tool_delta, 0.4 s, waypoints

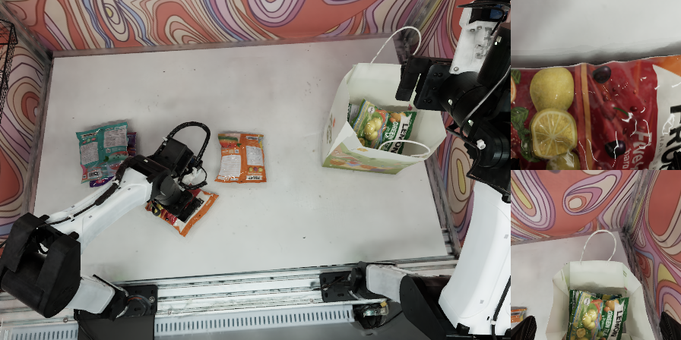R 287 445 315, 8 58 81, 100 0 -10, 93. L -211 861 195, 0 100 0, 82 0 -57, 93. Camera 890, 0 95 31, 100 0 0

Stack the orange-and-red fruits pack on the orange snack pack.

R500500500500500500501 L503501508499499501501
